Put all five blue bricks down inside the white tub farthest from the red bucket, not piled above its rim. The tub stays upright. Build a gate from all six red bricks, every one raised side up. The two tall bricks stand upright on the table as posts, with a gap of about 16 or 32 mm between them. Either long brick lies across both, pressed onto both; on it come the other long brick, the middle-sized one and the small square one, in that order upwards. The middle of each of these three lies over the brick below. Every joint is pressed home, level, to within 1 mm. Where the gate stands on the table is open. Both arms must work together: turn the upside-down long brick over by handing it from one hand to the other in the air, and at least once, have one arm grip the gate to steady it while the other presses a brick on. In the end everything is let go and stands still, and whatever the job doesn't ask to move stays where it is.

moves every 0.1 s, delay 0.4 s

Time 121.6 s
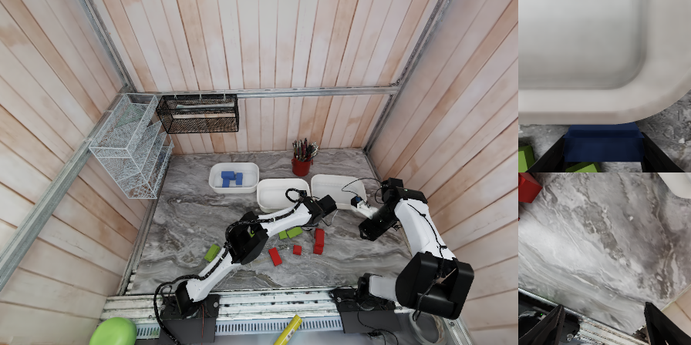C551 R606695335496600507583500556076 L548719361497591541600502502063

L501496500
L501496500
L501496500
L501497500
L501497500
L501497501
L501497501
L501498501
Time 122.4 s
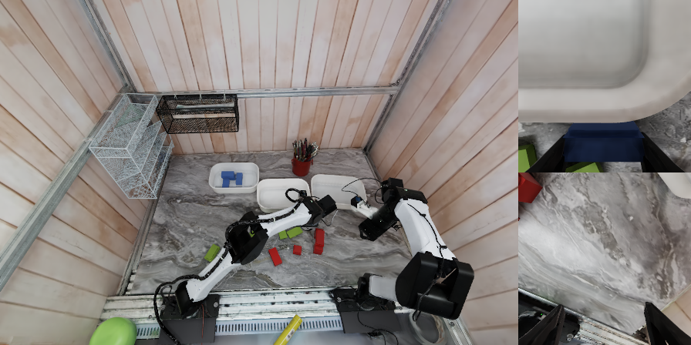C551 R606695335496600507583500556076 L547719360497591541600502502063

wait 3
L500494500
L500489500
L500476500
L499465500500500499490
L496452501500500497490
L491444501499500497490
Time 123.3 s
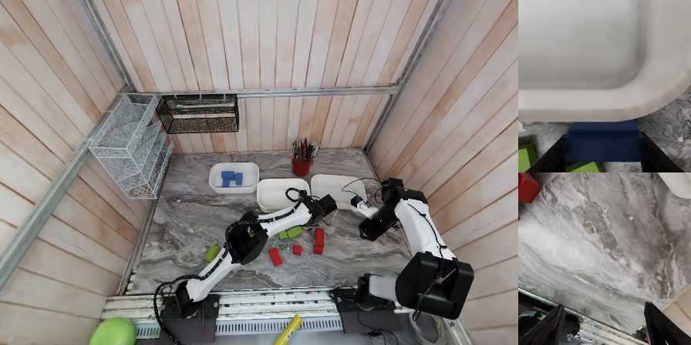C551 R606695335496600507583500556076 L548718361497591541600502502063

L481437506499501495490
L472431514500501494490
L463444520499501496490
L462458523
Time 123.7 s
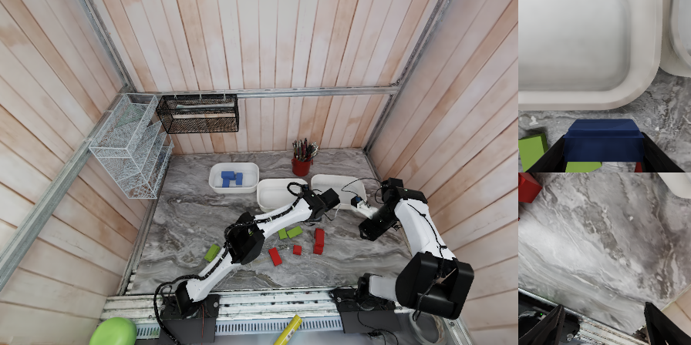C551 R606695335496600507583500556076 L549708361500591542600499502063

L464474521497502500490
L477489512497503501490
L477494512497504501490
L474494516497504501490
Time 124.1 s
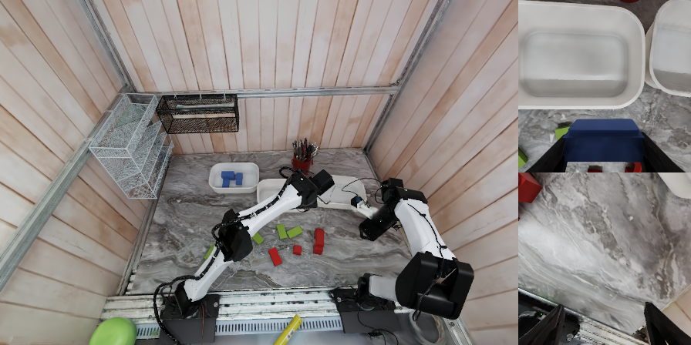C551 R606695335496600507583500556076 L543690365505590544600493503063

L468492520497504501490
L472493519498503500490
L471496518497503501490
L472498517497504501490
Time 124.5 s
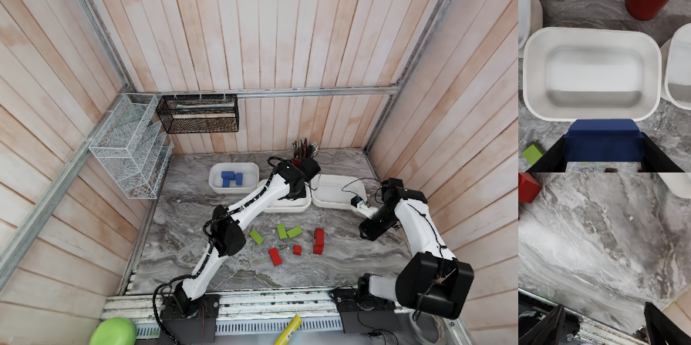C551 R606695335496600507583500556076 L533684373504591542600494504063

L469500520497504501490
L475500515498503500490
L472499517498503500490
L473498518498504499490
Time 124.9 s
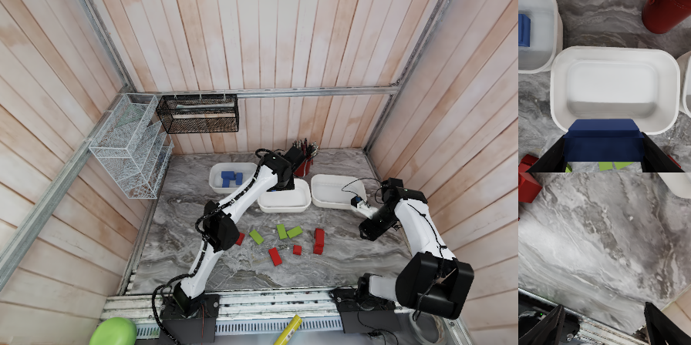C551 R606695335496600507583500556076 L522682380503592540600495504063

L470497523499504499490
L476497519500503499490
L476497520500503498490
L477499521500504498490
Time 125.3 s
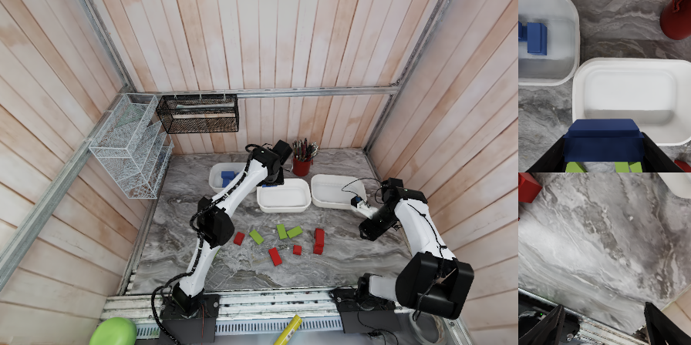C551 R606695335496600507583500556076 L513683386502593537600497504063

L473500525500504498490
L478501522501503498490
L477511522499503499490
L479522522497504500490
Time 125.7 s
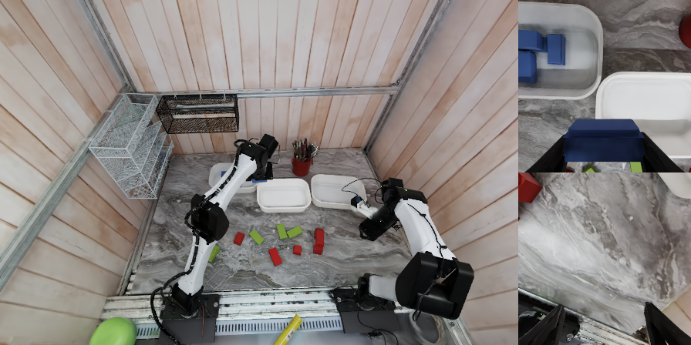C551 R606695335496600507583500556076 L502683393501593536600497504063

L477528525496504500490
L483528523497503500490
L485536521496503500490
L489541518495504500490
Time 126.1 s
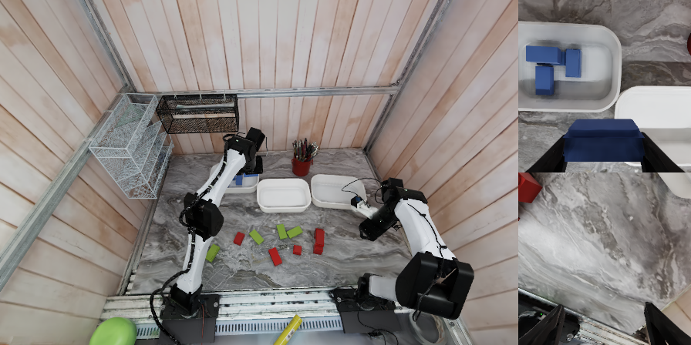C551 R606695335496600507583500556076 L493681399502593537600496503063

L489547518494504500490
L489559515491503501490
L491562511490502502490
L496555507491502501490
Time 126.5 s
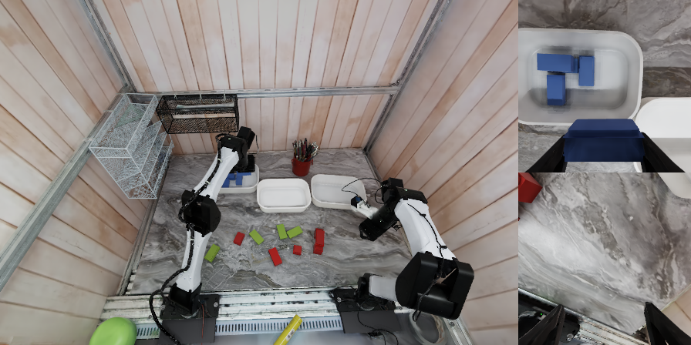C551 R606695335496600507583500556076 L485685404502594535600497503063

L500548504493502500490
L501541503494502500490
L501537502494502500490
L500536503495501500490
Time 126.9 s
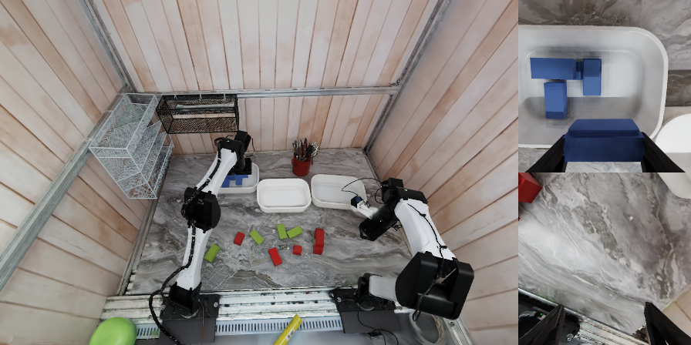C551 R606695335496600507583500556076 L481697408500596529600499502063

L500534502495501500490
L500530502496501499490
L500527501496501499490
L499529500495501500490
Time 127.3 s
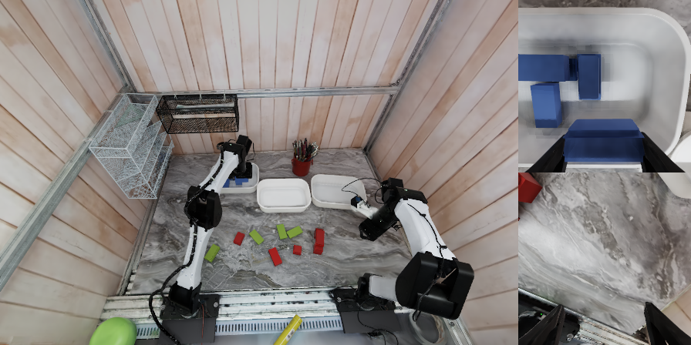C551 R606695335496600507583500556076 L481704408500597525600500501063

L499530500495500500490
L499531500495500500490
L499529500496500499490
L499527500497500499490
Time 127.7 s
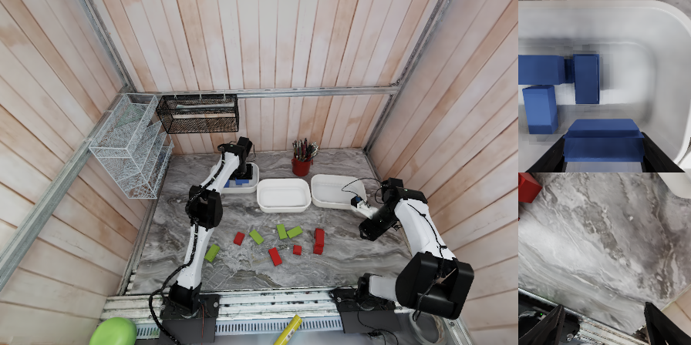C551 R606695335496600507583500556076 L482707409500597525600500500063

L499525500497500499490
L499519500
L499515502498500499514
L499515501498500499513
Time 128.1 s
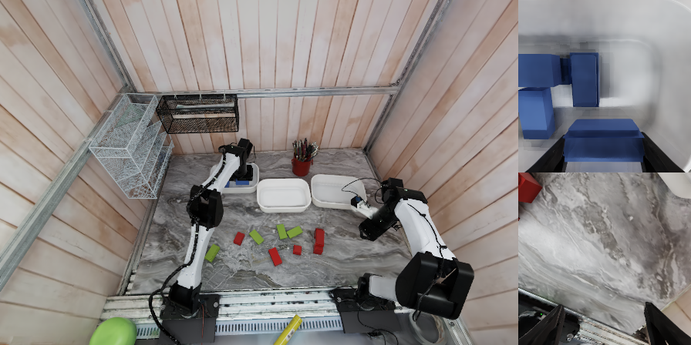C551 R606695335496600507583500556076 L482709409499597523600501500063

L499515500497500499512
L499515500
L499514498
L500510498
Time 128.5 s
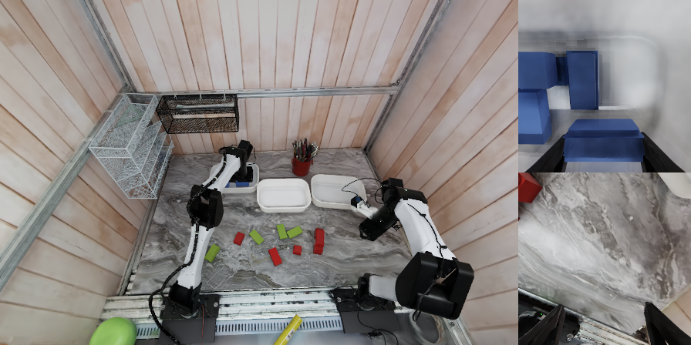C551 R606695335496600507583500556076 L482712408499597523600501500069

L501504499
hold
hold
hold
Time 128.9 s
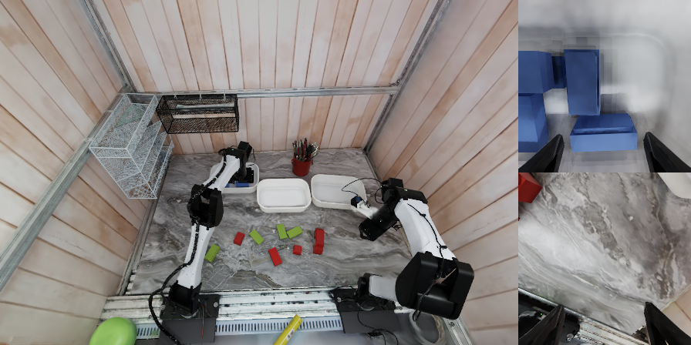C551 R606695335496600507583500556076 L481715409500598521600500500075

R495499501502498502500 L500494500
R489497503505496504500 L500489500501500500500
R479494506509492507493 L500475499502499499500
R469492509513489511493 L501462498503499499500
R465493508514487513490 L506453488502497499494
R463495508513487514494 L510451478501496499494
R467496507511489513500 L511456470499495500500
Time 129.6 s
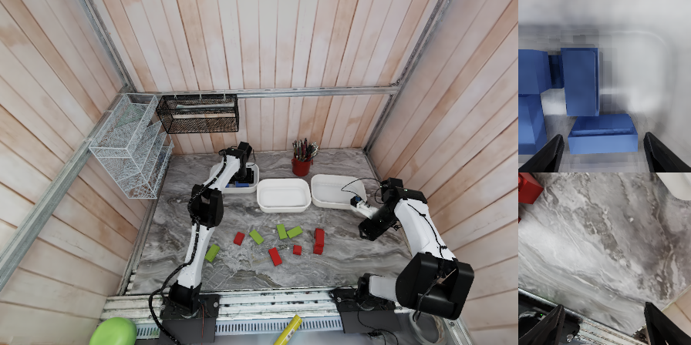C551 R605695335495600508582499557075 L481715408500598520600500500075

R468495508511489513494 L515457462499495500494
R469495508511490513494 L517461457499494500494
R469495507511489513500 L517467453498493500500
R475496506508491511500 L512472466500493500500
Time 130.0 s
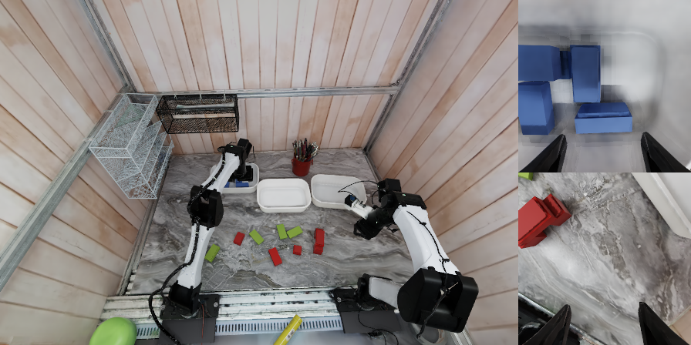C551 R596692337484597519575499566065 L482709406500598519600500502069

R475496506508491511500 L511476468501493500494
R474495507509491512500 L511480465501492500494
R470495507510490513500 L513481458500492500500
R475495505508492512500 L514478469503493500500
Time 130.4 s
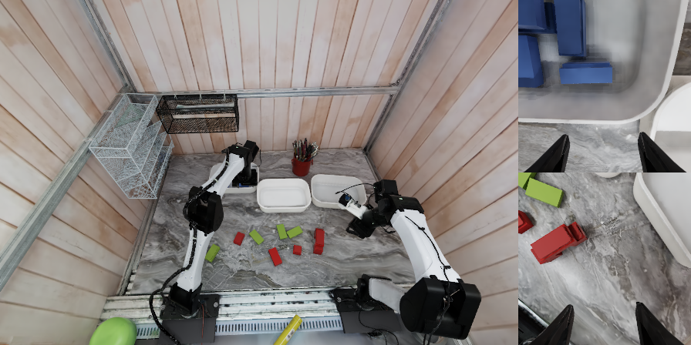C551 R588690339473593526569500573059 L488703393499599514600500504064

R474494506509491512500 L516477470504493499500
R473494506509491513500 L514479468504492499500
R470493506510489514500 L513482461503491499500
R475494505508491512500 L511481469504493499500
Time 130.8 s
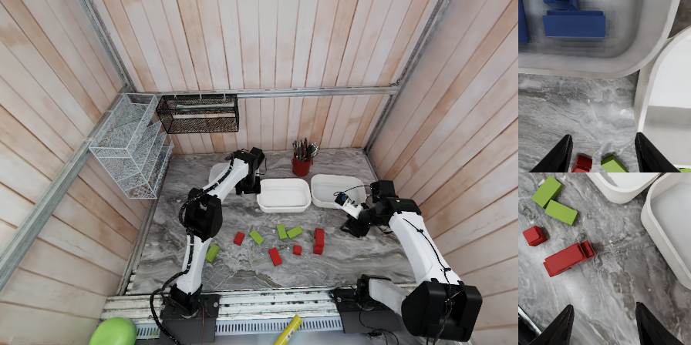C551 R582689341463588529563500577059 L492702381497600508600502508059

R475493506508491512500 L513481470504492499500
R475494506508491512500 L513482469504492499500
R472495506508490514500 L514485461502491499500
R477496505507492512500 L511484467502493499500
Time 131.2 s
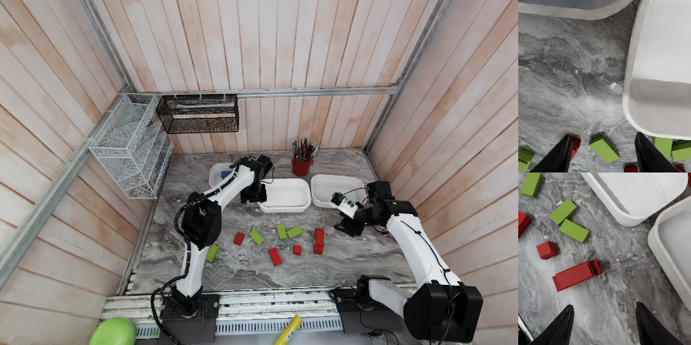C551 R576688343454583532558501581059 L496702372497600507599502511059

R478496505506493512500 L512483468503492499500
R478497505506493512500 L512484466502492498500
R476498505506492512500 L513486459501491499500
R480499504504494511500 L511485466501492498500
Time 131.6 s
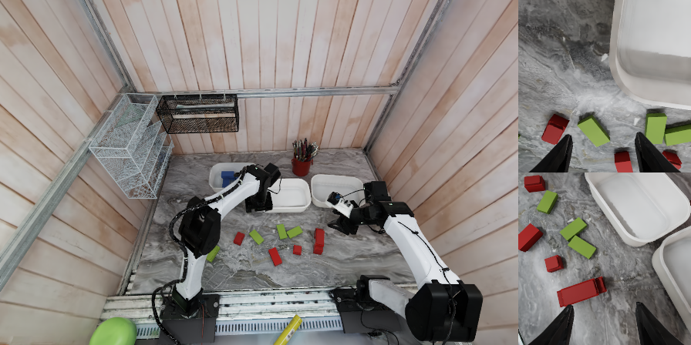C551 R569686344444576533551501586059 L502701360497600506599502515059

R482499504503494511500 L512485465501492498500
R484500503503495511500 L511487463500491498500
R483502502503494511500 L512488458500491498500
R485502501503495509500 L510487464500493498500
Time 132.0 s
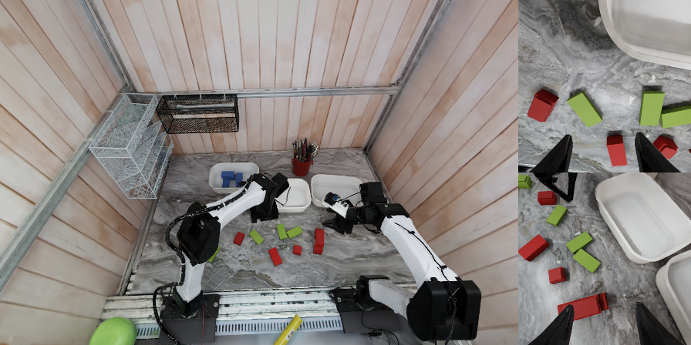C551 R564686346436570533545499589059 L507701349497600505598502519059

R488501501503496508500 L511489464500492497500
R490502501502496508500 L511492463500491497500
R491504500502496508500 L511495460499491498500
R493503499501497507500 L512499460499492498500
